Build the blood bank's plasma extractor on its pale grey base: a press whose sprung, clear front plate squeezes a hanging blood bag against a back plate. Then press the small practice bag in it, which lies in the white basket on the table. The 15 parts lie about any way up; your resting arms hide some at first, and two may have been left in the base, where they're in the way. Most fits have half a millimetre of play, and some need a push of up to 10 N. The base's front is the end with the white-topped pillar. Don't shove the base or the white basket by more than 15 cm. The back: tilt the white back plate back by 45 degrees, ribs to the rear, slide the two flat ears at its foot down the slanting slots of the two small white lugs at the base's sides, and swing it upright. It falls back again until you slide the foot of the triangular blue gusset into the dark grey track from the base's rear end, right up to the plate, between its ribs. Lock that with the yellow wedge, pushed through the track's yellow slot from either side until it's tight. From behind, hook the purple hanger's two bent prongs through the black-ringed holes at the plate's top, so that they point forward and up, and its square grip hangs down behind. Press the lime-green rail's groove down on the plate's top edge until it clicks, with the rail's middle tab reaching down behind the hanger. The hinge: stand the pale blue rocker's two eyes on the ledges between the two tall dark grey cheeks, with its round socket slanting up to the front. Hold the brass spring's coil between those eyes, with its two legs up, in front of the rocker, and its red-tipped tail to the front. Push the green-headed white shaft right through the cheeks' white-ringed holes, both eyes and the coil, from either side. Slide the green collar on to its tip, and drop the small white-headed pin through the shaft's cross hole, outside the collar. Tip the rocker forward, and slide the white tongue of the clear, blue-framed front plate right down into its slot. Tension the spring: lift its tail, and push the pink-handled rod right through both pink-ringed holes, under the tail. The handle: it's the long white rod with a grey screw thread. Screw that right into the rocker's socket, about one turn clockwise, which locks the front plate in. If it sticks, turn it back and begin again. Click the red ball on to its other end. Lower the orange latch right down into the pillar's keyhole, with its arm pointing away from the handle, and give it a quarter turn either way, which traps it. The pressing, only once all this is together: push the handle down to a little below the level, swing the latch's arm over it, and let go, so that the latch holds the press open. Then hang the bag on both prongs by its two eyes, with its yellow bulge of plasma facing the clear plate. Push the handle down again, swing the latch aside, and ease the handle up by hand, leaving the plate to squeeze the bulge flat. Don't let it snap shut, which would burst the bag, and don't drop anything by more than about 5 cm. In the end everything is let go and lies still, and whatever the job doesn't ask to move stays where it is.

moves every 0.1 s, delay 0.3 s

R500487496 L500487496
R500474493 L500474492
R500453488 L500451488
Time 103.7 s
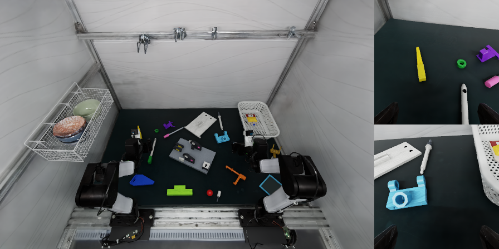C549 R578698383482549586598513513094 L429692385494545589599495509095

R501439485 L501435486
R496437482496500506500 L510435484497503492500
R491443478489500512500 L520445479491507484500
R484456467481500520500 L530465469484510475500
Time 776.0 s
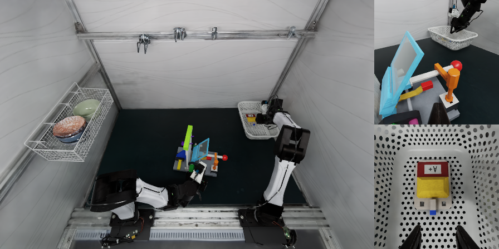C549 R622694426503581559600499496038 L520678333558517579581500441000

R491516479486498501500
R493509485491498501500
R494504490494498500500
R495503493496497500500
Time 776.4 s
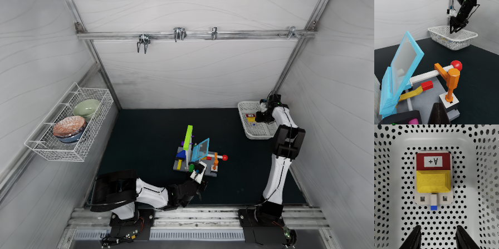C549 R621696425502589546600500496038 L520678333558517579581500441000

R495503495497498500500
R497503497
R498502498
hold
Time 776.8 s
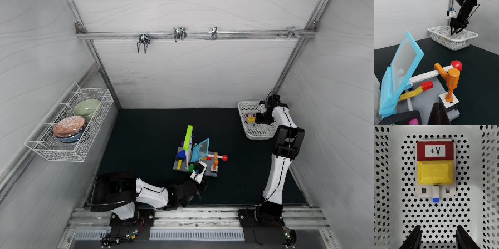C549 R620697422501591541600500497038 L520678333558517579581500441000

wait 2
R500511507
R500519513
R500520516
R500518515
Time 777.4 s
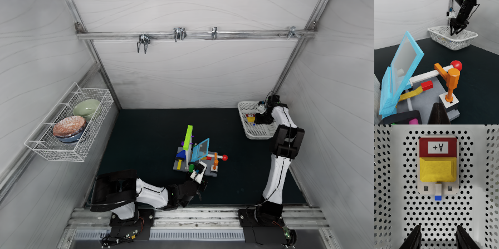C549 R619697421501592540600500498038 L520678333558517579581500441000

R500511514503501499500
R501506514504501499500
R502503514505501499500
R503503513504501499500
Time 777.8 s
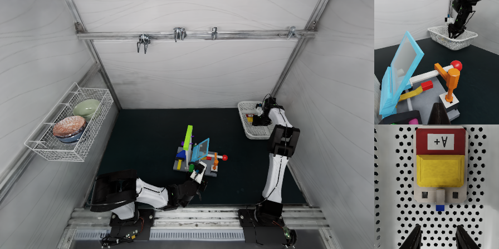C549 R618705424500593537600501499038 L520678333558517579581500441000

R503503511504501499500
R502504511503501499500
R502504510503501500500
R501505510
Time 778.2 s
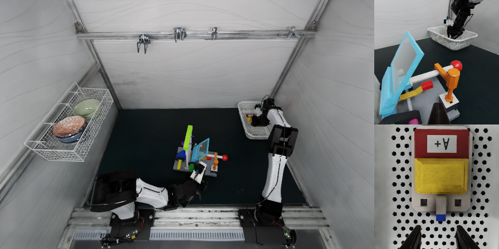C549 R618709426500593538600500499038 L520678333558517579581500441000

R501503509
R501499508503501500500
R501496508503501500500
R501495508503501500500
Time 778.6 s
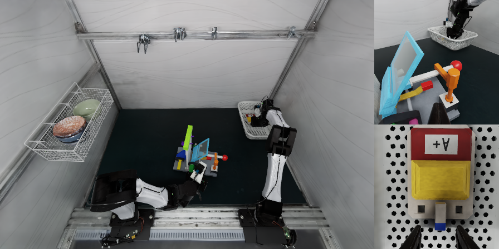C549 R619712427500593538600500499038 L520678333558517579581500441000

R501495507503501500500
R501497505
R500498504
R500498503
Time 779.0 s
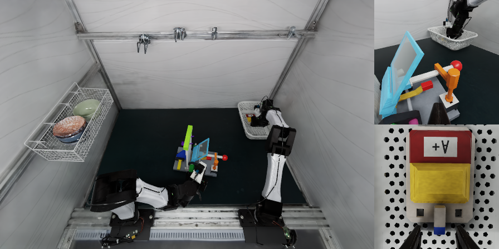C549 R619712428500592539600500499038 L520678333558517579581500441000

R500498503
R500499502
hold
hold
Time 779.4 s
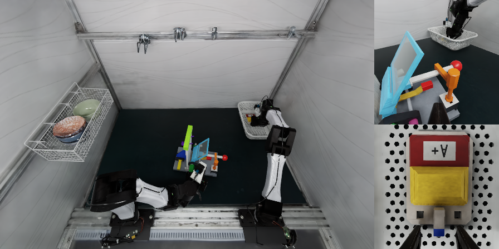C549 R619711428501592539600500499038 L520678333558517579581500441000

hold
hold
R500500500500500500462
R500500500500500500462
R500500500500500500485
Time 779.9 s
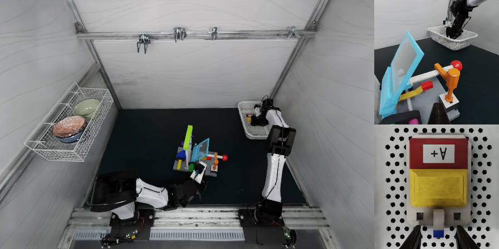C549 R619711429501592540600500498038 L520678333558517579581500441000

R500500499500500500490
R500500499500500500490
R500500499500500500490
hold
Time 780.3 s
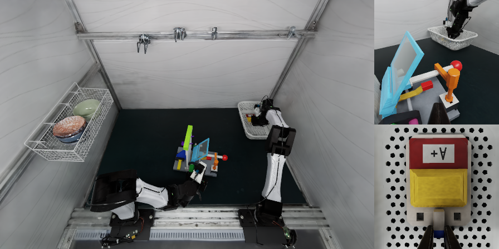C549 R619711429501592540600500498011 L520678333558517579581500441000

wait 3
R500488499
R500476499
R492453496499496499490
R485433493499492499490
R467432482497483498490
R451443470493475498490
R437461458489466498490
R431458457491461498490
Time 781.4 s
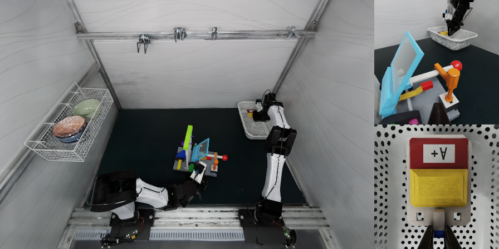C549 R618697431501590543600498501011 L520678333558517579581500441000

R432457459495458499490
R430461458496455500490
R434473459496455500490
R438483460496456501490
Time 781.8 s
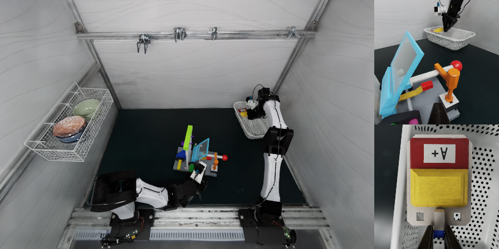C549 R600688424492594534595497531011 L520678333558517579581500441000

R441491461497456501490
R442494463498456502490
R443498465500455504490
R444501468501455505490
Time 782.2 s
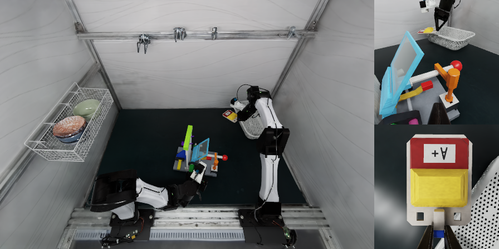C549 R579684415480595523573499568011 L520678333558517579581500441000

R447514470501457506490
R449522474502459507490
R460529480502467507490
R471530487503475506490
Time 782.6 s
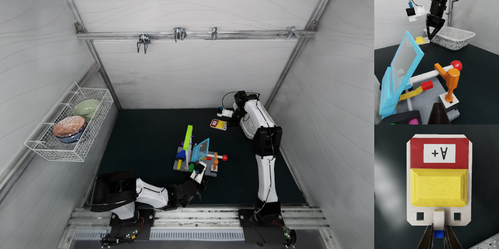C549 R561689406471595509538503593011 L520678333558517579581500441000

R483525494503485505490
R491521497502491505490
R494509499501494504490
R495502498500496504490
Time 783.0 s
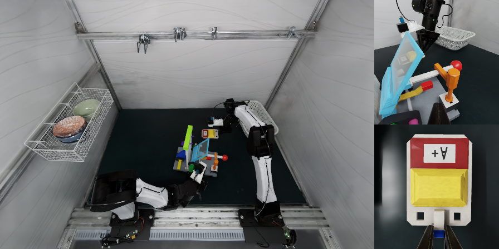C549 R549701401466594500507503600011 L520678333558517579581500441000

R496498496499497503490
R496499494498498503490
R497499493497498503490
R497499492496498503490
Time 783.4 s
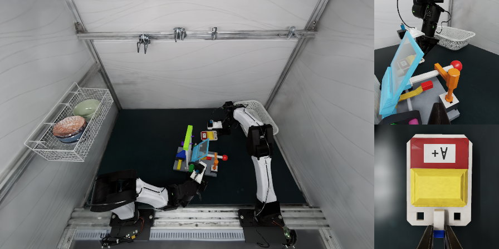C549 R548705402465594502503499600011 L520678333558517579581500441000

R498498492496498502490
R499499493497499501490
R500499496
hold
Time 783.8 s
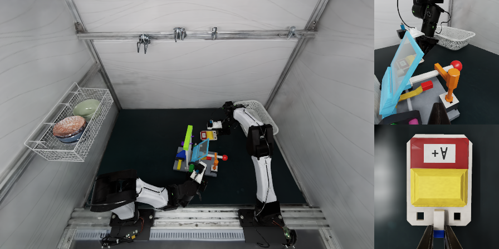C549 R547705402464593501501499600011 L520678333558517579581500441000

hold
hold
hold
hold
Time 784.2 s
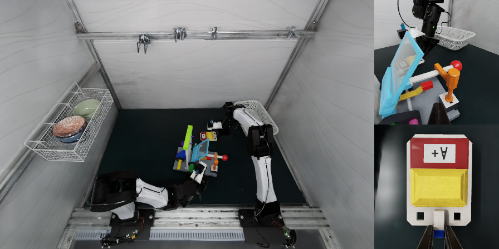C549 R547705400463593499501501600011 L520678333558517579581500441000

hold
R500505502
R500509502500500500490
R500513502
R500515501
R501516501499499500490
R501514500
R501515499
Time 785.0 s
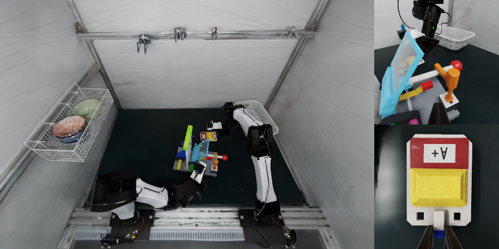C549 R547706400463593499501502600011 L520678333558517579581500441000

R500513500
R500511500
R500510499
R500509499
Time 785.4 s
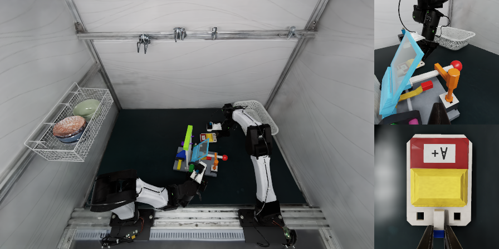C549 R547709400463593497500503600011 L520678333558517579581500441000

R500508499
R501508498
R501507498
R500505498
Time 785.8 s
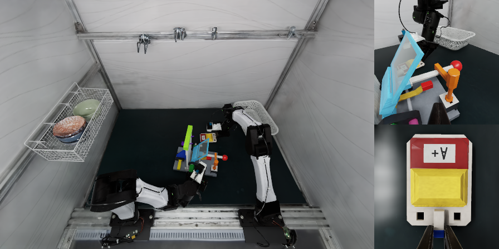C549 R547709401463593498500502600011 L520678333558517579581500441000

R500502500
R501502499
R502502499
R501502499
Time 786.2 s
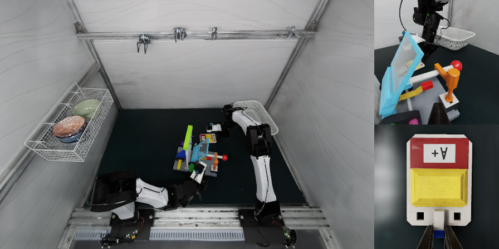C549 R547711400463593498499502600011 L520678333558517579581500441000

R501502499
R502501499
R502501499
R501501499
hold
R502501499
R502501499
R502501499
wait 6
R501502499
R501504499
R501505499
R501506499
R501507500
R501508500
R500500500500500500490
hold
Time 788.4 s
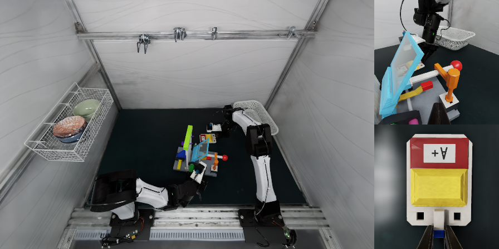C549 R547711400461592498500502600011 L520678333558517579581500441000

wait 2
R501500500500500499520
R501500500500500500520
R500500500500500500516
R497496502
R496494503
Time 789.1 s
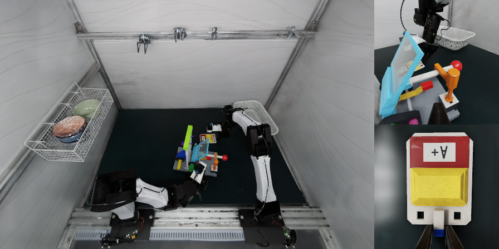C549 R547712400462593498500503600022 L520678333558517579581500441000

R497494503
R500486503
R503478504
R506470504
R508465504502500502500
R511464502
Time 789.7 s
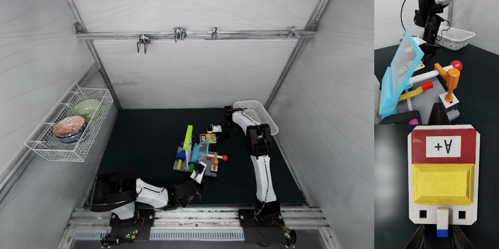C549 R548713399464593496500504600030 L520678333558517579581500441000

R512462501
R507468500502499502500
R503476500502499502500
R500484498501499502500
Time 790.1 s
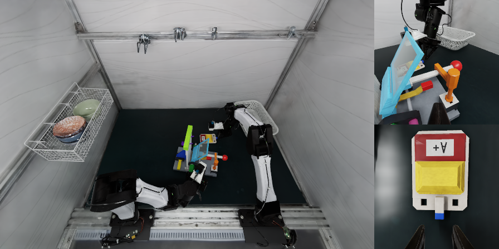C549 R550706400464593496500504600030 L520678333558517579581500441000

R499484500502499503500
R499484502503500503500
R499484504504500503500
R499485504504500502500
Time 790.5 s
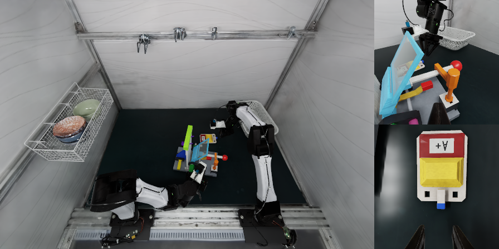C549 R552703400464593495500505600030 L520678333558517579581500441000

R499486504504500502500
R499487503503500502500
R499492502
R500498501
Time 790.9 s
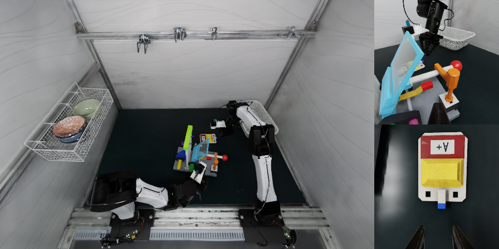C549 R552702400463593495499505600030 L520678333558517579581500441000

R500502499
R500503499
R500503499
R500503499
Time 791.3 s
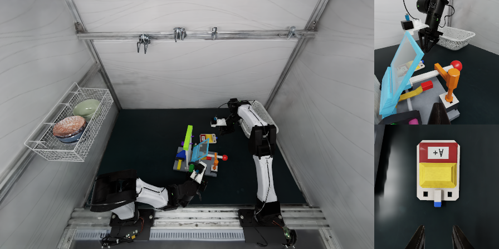C549 R552698401461592498499502600030 L520678333558517579581500441000

R500503499
R500503500
R500503499
R500503499
R500503499
R500503499
R500503500
R500503500
R500503499
R500503500
R503496500497506499508
R506489500495513499508
R507486500490524498500
R508485501487532498500
R507486500484538498500
R506490499483541498500
R505494498482542497500
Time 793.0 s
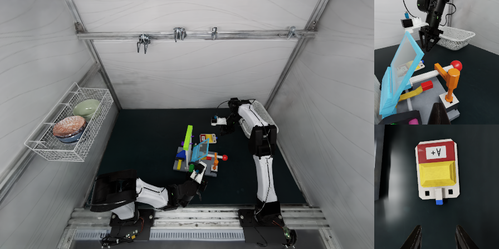C549 R552697400461592497508506600037 L520678333558517579581500441000

R504494499482543497500
R504493501482543497500
R504493502483544497500
R504496502483544496500
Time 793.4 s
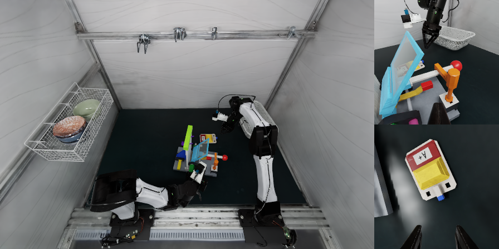C549 R553694400461592497546522586037 L520678333558517579581500441000

R505500501482544496500
R505500501482544496500
R505499502483543496500
R504500503484543496500
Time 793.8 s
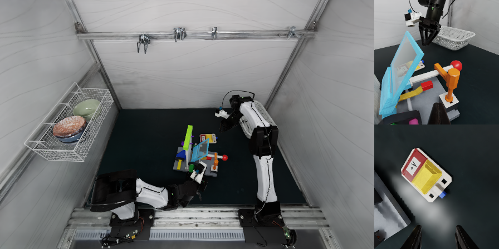C549 R553692400461592497576533556037 L520678333558517579581500441000

R504500504484543496500
R504500504484544495500
R504500504484544495500
R504501504484544495500
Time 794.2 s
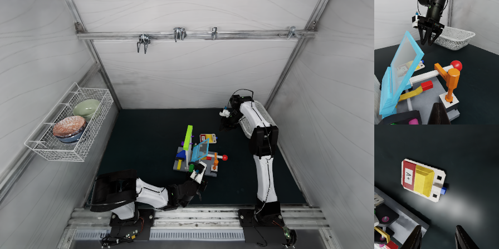C549 R553691399461592497591539516037 L520678333558517579581500441000

R504502504484544495500
R504502504484543495500
R504502505484543495500
R504503505485543495500
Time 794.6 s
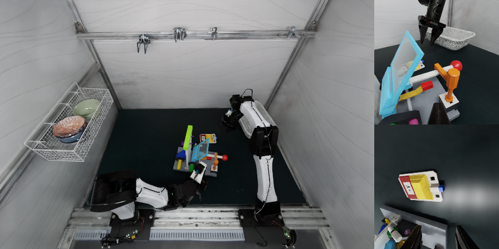C549 R554691399462592497589536471037 L520678333558517579581500441000

R503506504484544495500
R503509503483544495500
R503511503484544495500
R502513504484543494500
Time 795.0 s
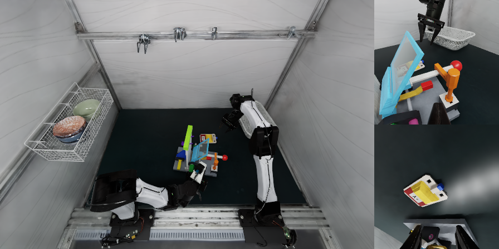C549 R554689400462592498570527434037 L520678333558517579581500441000

R501513504485542494500
R499511506488537494500
R498514505489533495500
R498517504492525495500
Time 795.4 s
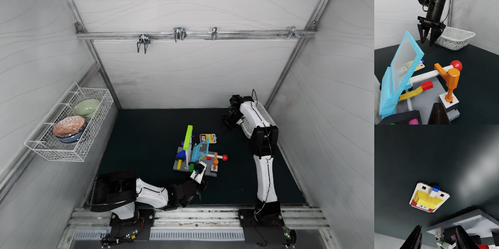C549 R554691399462593497537512408037 L520678333558517579581500441000

R498519503494520495500
R499514504497513496500
R499507505500507496500
R501502506502504496500
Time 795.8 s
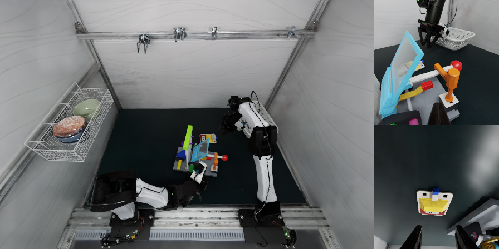C549 R553694400463593497508500400037 L520678333558517579581500441000

R501502505502502496500
R501502504502501496500
R501502503501501496500
R502501502501501496500
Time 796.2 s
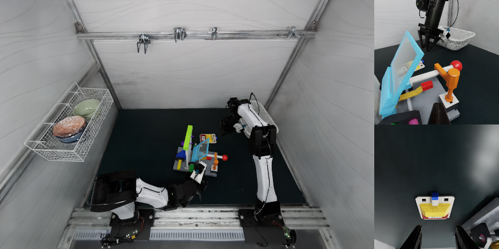C549 R552697400463593497501497400037 L520678333558517579581500441000

R502501502
R502500502
R501500502
hold
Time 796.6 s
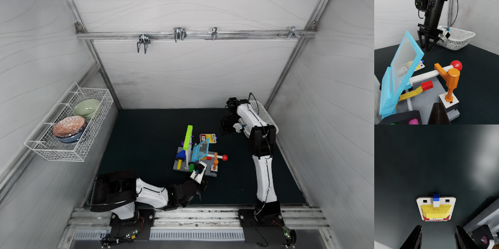C549 R552697400465594498500497400037 L520678333558517579581500441000

hold
hold
hold
hold
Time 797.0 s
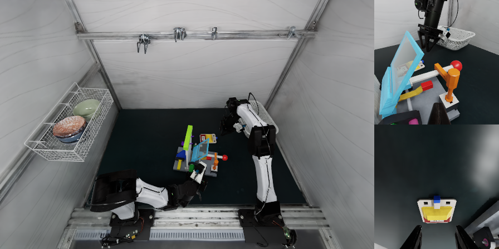C549 R553697400467594498499498400037 L520678333558517579581500441000

hold
hold
hold
R494512500500499501500
